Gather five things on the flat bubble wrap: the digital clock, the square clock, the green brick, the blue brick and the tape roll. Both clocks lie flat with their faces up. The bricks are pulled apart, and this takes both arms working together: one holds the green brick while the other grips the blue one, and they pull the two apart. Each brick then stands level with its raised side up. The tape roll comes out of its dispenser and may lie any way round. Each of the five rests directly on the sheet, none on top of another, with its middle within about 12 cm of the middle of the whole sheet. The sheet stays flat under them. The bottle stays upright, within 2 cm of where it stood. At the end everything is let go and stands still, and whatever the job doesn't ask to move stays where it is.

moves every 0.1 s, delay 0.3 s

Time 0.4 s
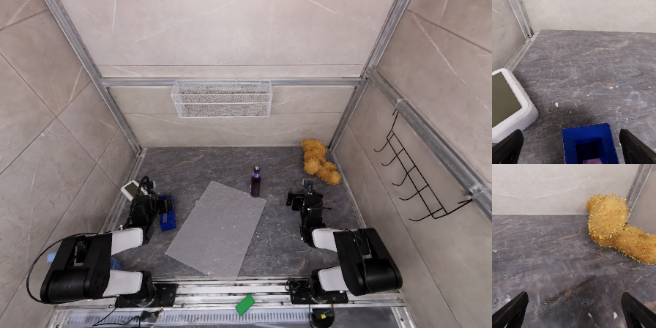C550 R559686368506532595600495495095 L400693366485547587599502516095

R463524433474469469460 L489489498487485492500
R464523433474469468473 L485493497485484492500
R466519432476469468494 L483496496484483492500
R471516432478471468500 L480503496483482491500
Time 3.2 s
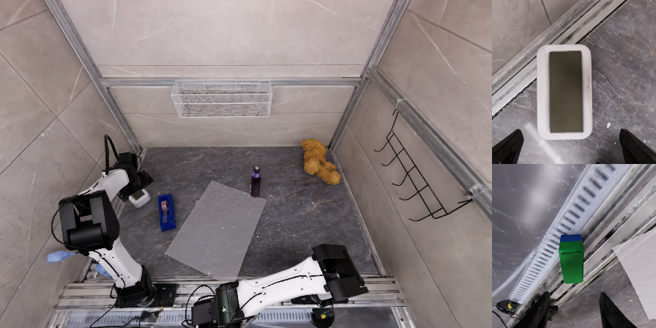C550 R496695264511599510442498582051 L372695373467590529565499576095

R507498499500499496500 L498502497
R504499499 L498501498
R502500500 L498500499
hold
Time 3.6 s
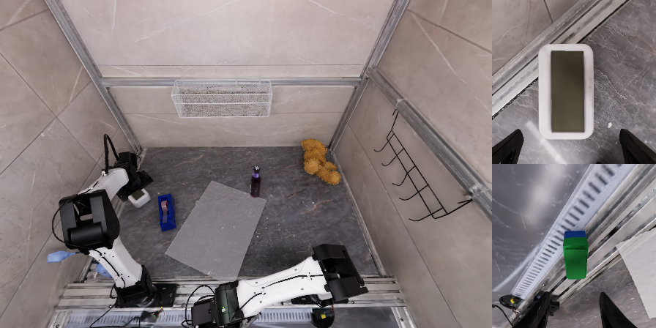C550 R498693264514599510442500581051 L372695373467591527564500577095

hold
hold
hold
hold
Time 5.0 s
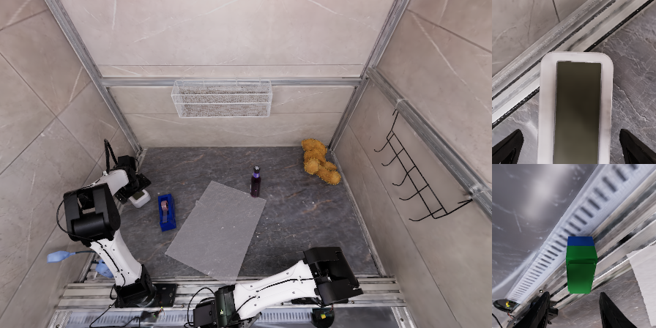C550 R499701264517598510439502579051 L365705375465591524560502580095

R499515505 L498514506502503499500
R500511505 L500508505502503499500
R501508505 L502507503501503499500
R502507505 L503507501500503498500
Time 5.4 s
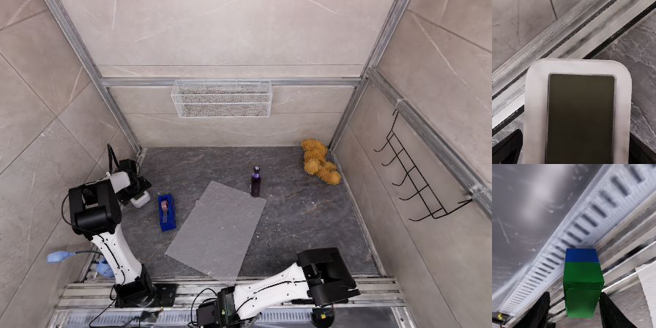C550 R499707264516598510439502579051 L362712377465591524560502580095

R503506505 L504508500499503498500
R504506505 L504507499499503498500
R504505505 L504507499499503498500
R503504504 L503506499500503498500
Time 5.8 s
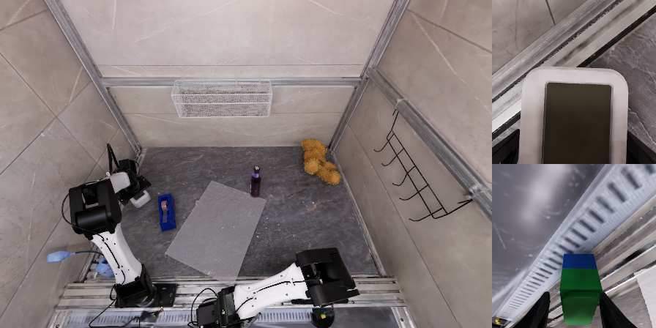C550 R498708264515598510439501579051 L361712378464590525560501580095

R501502503 L503505498
L502504498
hold
hold
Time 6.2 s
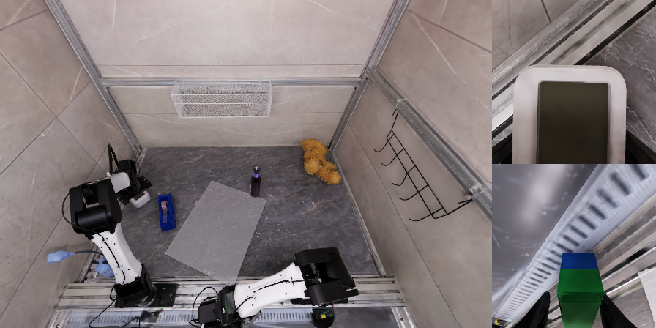C550 R499709265515598510439502579051 L362713378466590526562501579095

hold
hold
hold
R500500500500499500460 L500500499499499501460
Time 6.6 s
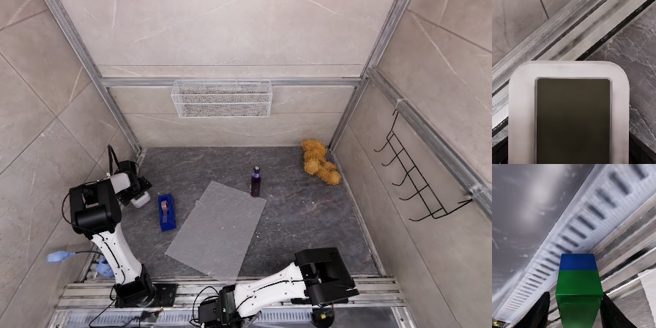C550 R499709265515598510439502580051 L362714378467591526563500578095

R500500500500499500460 L500500500500499501460
R500500500500499500467 L500500500500499501460
R500500500500500500470 L500500500500499500460
R500500499500500500470 L500500500500500501460
R500500499500500500470
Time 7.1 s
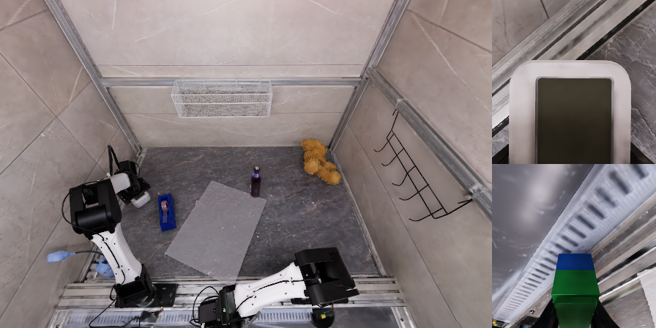C550 R499709265515598510439501579030 L362714378467591526563500578079

R500494500 L500490500
R500488500 L499480500
R500478500 L499461499
R499468500 L499442500
R496463502 L501431501
R497463504 L502422505504499502490
R500471506 L503432504505499502490
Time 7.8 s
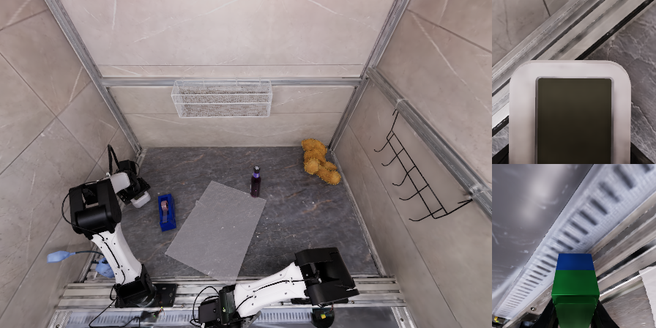C550 R500708265517598510439502579030 L363713376468592523563502578079

R502477506 L505446501504499502490
R502483504 L505464498503500501490
R500485502 L504472498503500501490
R498487501 L501472503505500502490
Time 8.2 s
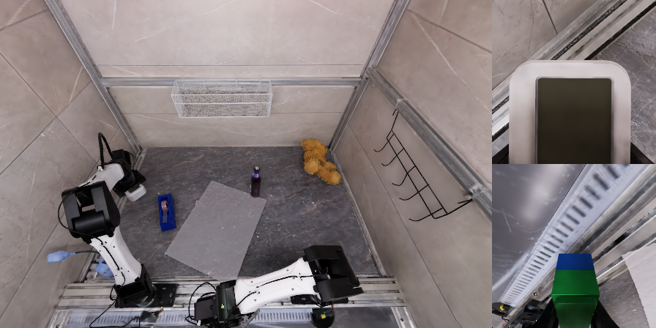C550 R498701266516598510439502579030 L362698378468592523562502578079

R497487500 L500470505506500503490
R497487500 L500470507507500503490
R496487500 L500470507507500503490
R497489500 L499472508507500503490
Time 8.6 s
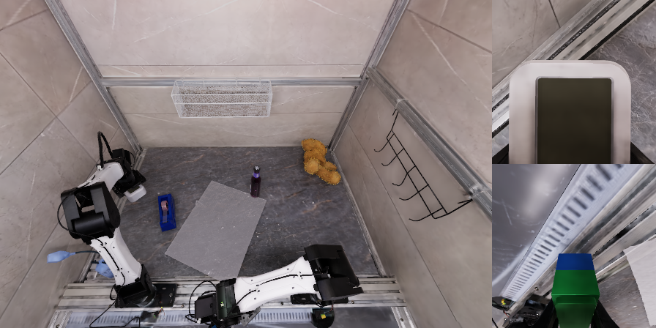C550 R499700267518598510439503579030 L364698375469593520562504578079

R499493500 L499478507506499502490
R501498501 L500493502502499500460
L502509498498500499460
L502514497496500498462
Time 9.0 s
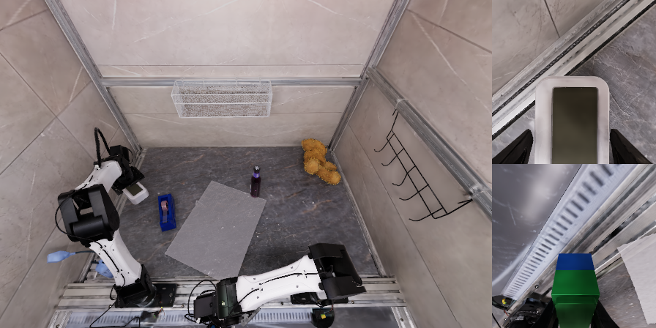C550 R498697266515598510439502579030 L363690377466591526562501578059

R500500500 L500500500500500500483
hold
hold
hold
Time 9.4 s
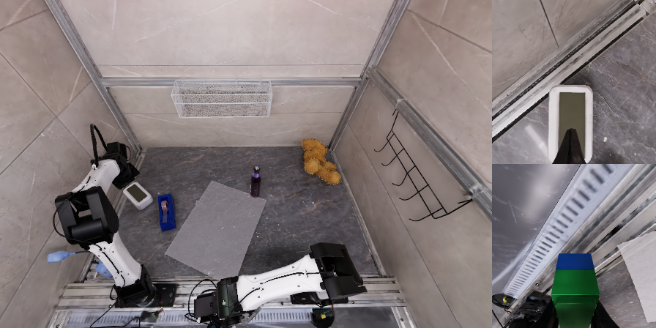C550 R499697267516598510439502579030 L363687378465589528562499579000

L501506499500500500540
L503512498499500500540
L504518496499500499540
L505521495499500499540
L504522496499500499540
L504521497500500500531
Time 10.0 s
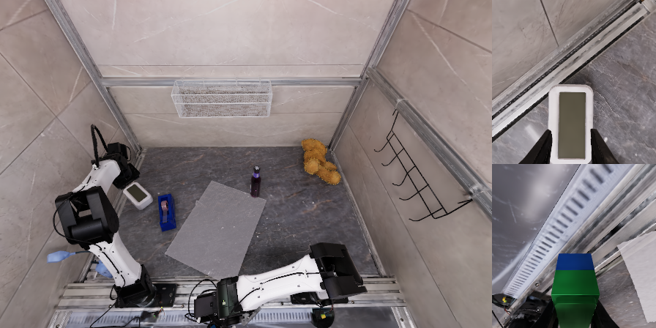C550 R499697267516598510439502579030 L363688378465589528562500579042

L504520499500500500514
L504521498500500500506
L503522499
L502524498
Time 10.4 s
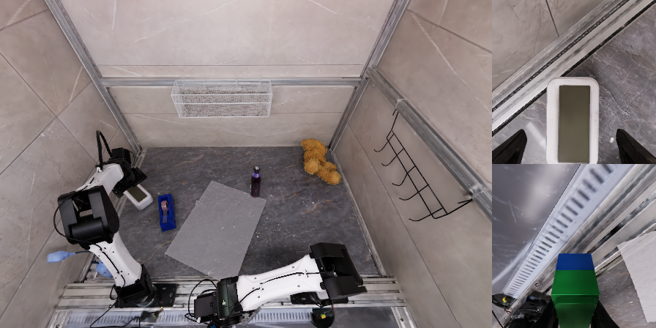C550 R499697267515598510439502579030 L365694376466590526562501579091

L502531499
L501538500
L500540501
L500541501
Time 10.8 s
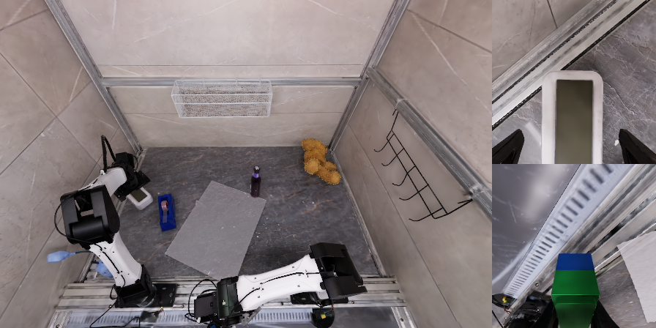C550 R499697267515598510439502579030 L366699375466590526562501579094

L499532502
L499523503
L499516503
L500512501
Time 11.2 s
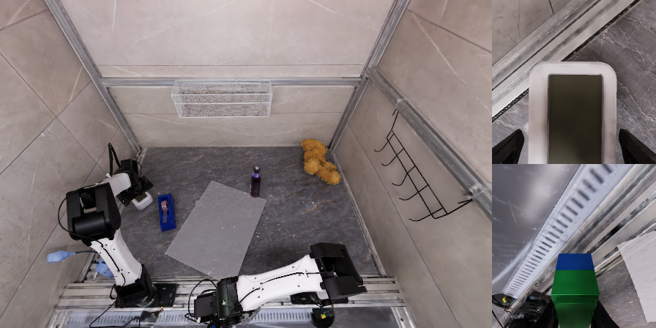C550 R499697267515598510439502579030 L367709374466591526562501579094

L500512498
L501513496
L501513496497500499500
L501513496497500499500
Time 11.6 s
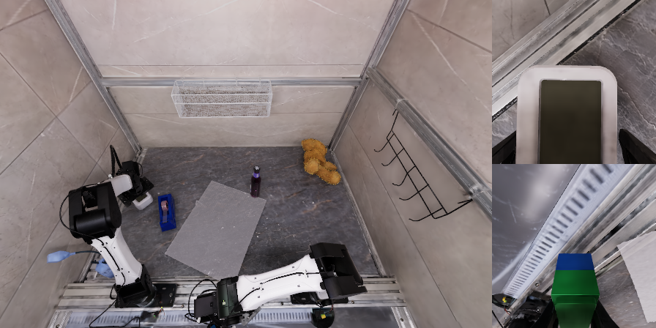C550 R499697267515598510439502579030 L366711376465590528562499579094

L501511496497500499500
L501507497
L500502498
hold
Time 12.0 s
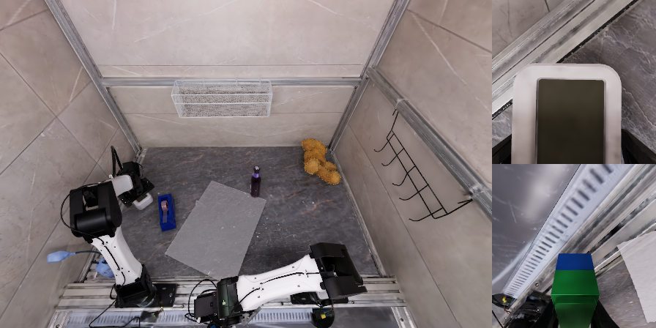C550 R499697267515598510439502579030 L366713375466590527562500579094

hold
L500500500500500500460
L500500500500500500460
L500500500500500500460
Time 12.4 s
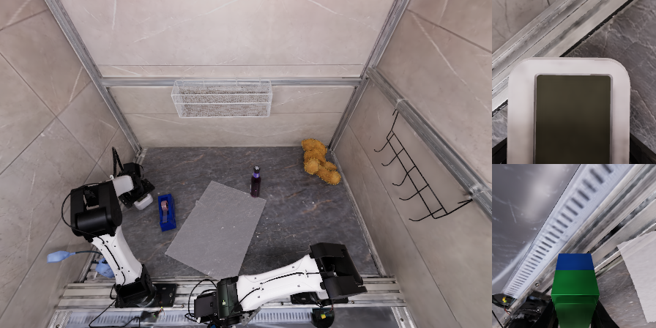C550 R499697267515598510439502579030 L367714375466590526562501579094

L500500500500500500460
L500500500500500500460
L500490500
L500481500
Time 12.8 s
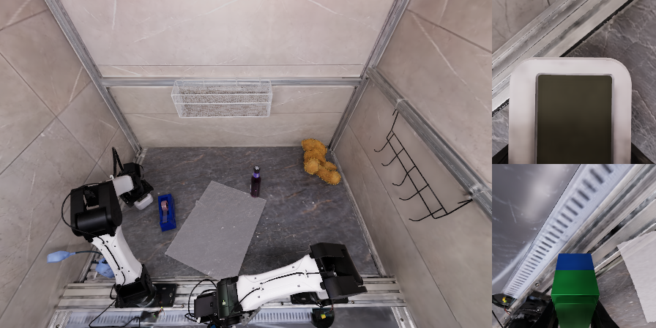C550 R499697267515598510439502579030 L367714375466590526562501579079

L500462500
L500442501
L502431502
L503424505505500501490
L505436504505500501490
L507451501504500501490
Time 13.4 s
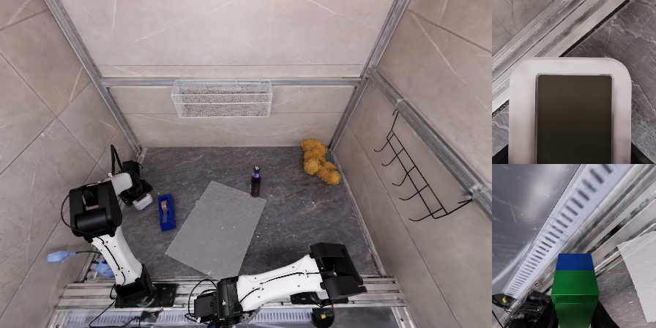C550 R499697267515598510439502579030 L367710373467592521562504579079

L506468498
L503475499
L500474502504500501490
L498473505506500502490
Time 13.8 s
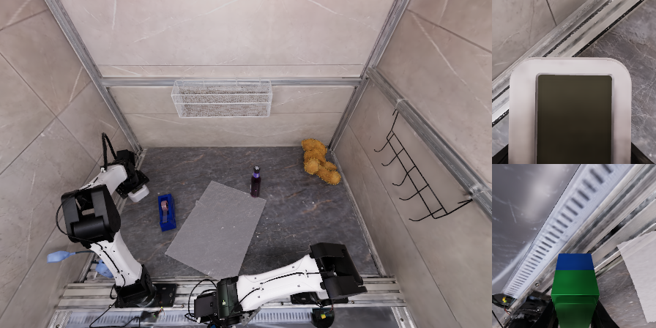C550 R499697267515598510439502579030 L368697374467592523562503579079

L498472506506500502490
L498472508507500502490
L498474507507500502490
L498481505505500502490
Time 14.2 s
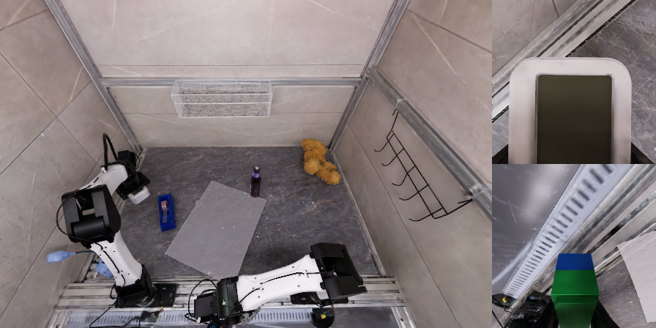C550 R499697267515598510439502579030 L369697373468593520562504578079

L499492502
hold
L500505499
L500505499
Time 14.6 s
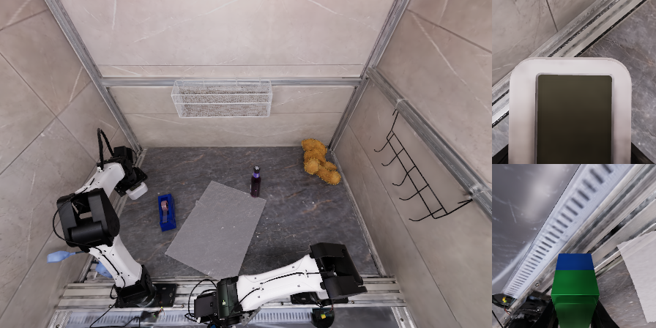C550 R499697267515598510439502579030 L368690375466590526562500579079

L500505500
L500505500
L500505500
L500505500
L500505500
L500505500
L500505500
L500504500
L500503500
hold
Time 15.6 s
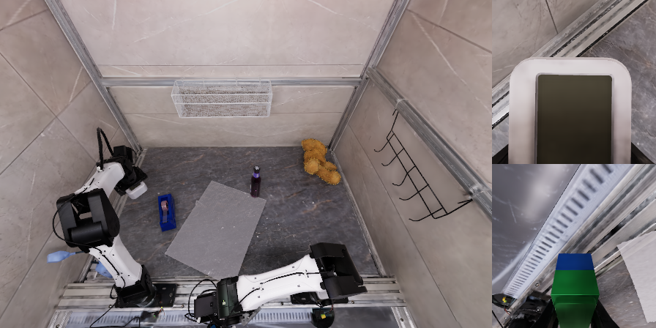C550 R499697267515598510439502579030 L368689375466590526562501579079

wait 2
R501500502500505500490 L508498499500502500490
R502500505500510500490 L515497498500504500490
R504500509500519499490 L531494495500508500490
R506501513499528499490 L542491491500511500490
R509501516499536499490 L555486488502514500490
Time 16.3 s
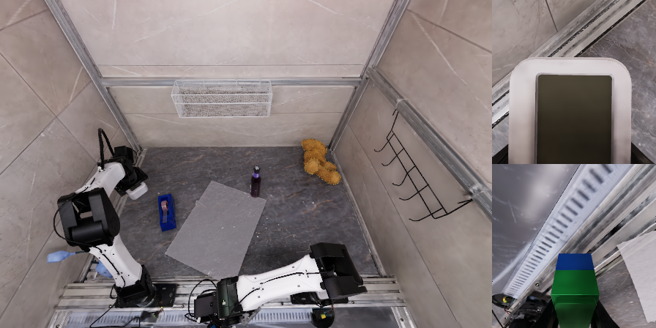C550 R499697267515598510440502580030 L369690375466591525562501578079

R512501516498541498490 L562479488503516500490
R514502515498543497490 L566479487504517500490
R514502514498544497490 L566484486503516500490
R515502514497545497490 L565490483501516500490
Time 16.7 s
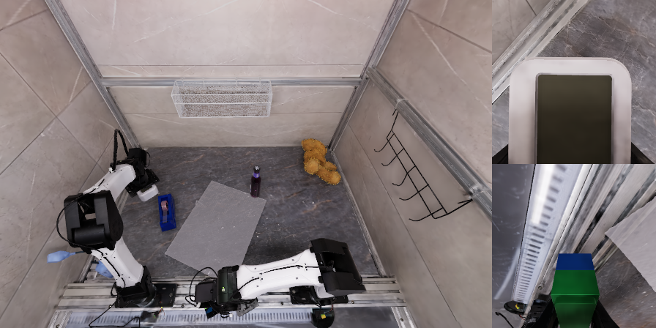C550 R499696272516598507463500593030 L384691374470591527572503569079

R515502513497546497490 L564493483501515500490
R514501513497546497490 L564493483501515500490
R513502512497546497490 L563493483501515499490
R513502512497545497490 L562493483501515499490
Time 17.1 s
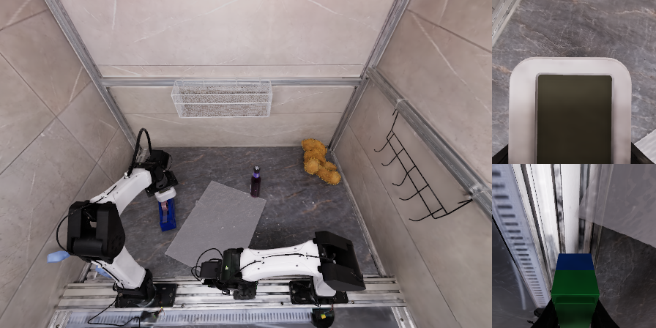C550 R501697279517599499505500600030 L408688372477591535585502552079

R513502513497546497490 L561494484501515499490
R511502513497546498490 L560499485501515500490
R509502513497546498490 L560504487501514500490
R508503513497545499490 L553515491501514500490
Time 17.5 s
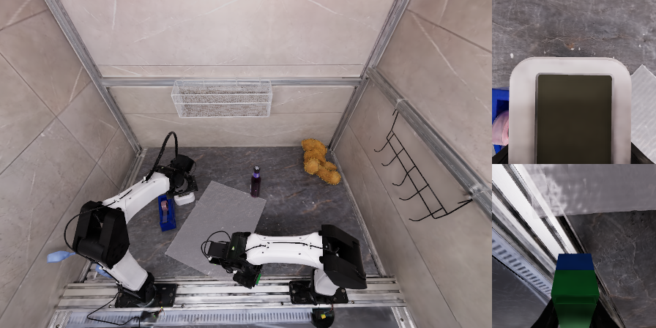C550 R504697286515598491548500588030 L431688368485591539594501534079

R506503514497545499490 L548524496501513500490
R506503514498544499490 L532531500502508499490
R505502514498543499490 L520537501502504499490
R504503511498539500490 L507539501
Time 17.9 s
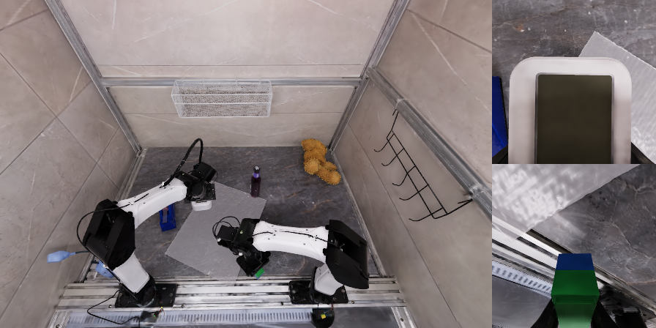C550 R508697292511598484582500558030 L452692363492591540599502515079

R503503510498535500490 L503537502
R502503508498529500490 L502529503
R501502507498525500490 L502523504503499498490
R501502505498519500490 L501516504503499499490
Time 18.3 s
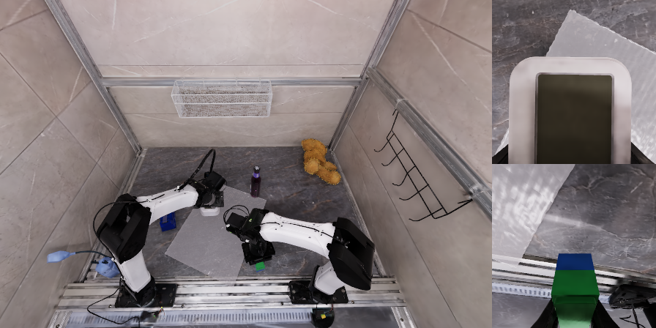C550 R510697297504598481598500521030 L458703362494591540600502510079

R501503502498515500490 L501513503
R500503500498510500490 L500508501
R500503499498506500490 L499506500
R500503499498504500490 L498504498
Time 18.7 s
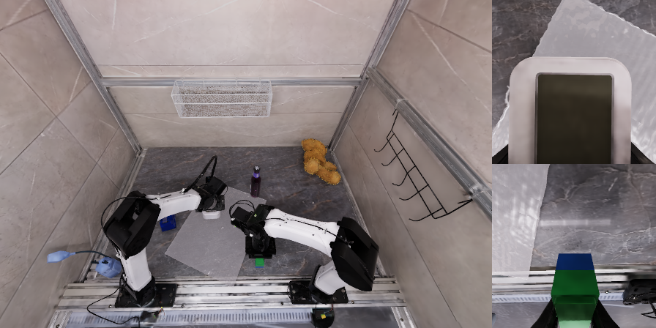C550 R511697300500598481600500498030 L459710363495591541599501510079

R500503499499503500490 L497504498
R500503499 L497504497
R500502499 L497504497
L497504497
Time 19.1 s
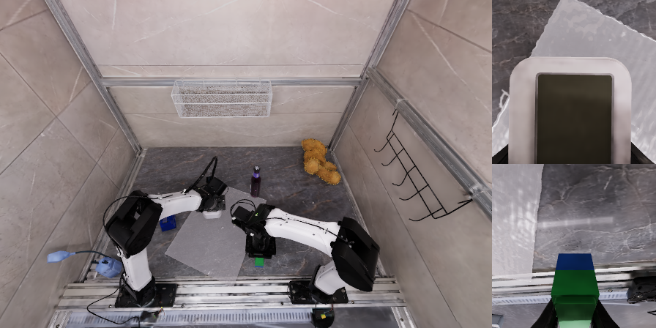C550 R511697300499598481600500493030 L459711364495590543599501510079

L498502498
hold
hold
hold
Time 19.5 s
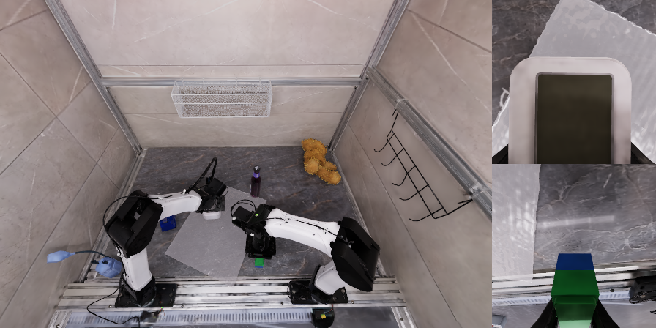C550 R511697300498598480600500491030 L459712363494590542599501511079

hold
L500500500500500499517
L500500500500500499517
L500500500500500500516
hold
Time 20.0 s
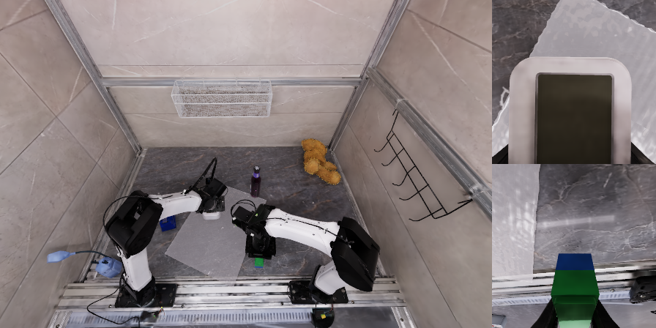C550 R511697300498598480600500491030 L458712363494590542599501511079

L499501498
L499501498
L499491498
L499481498
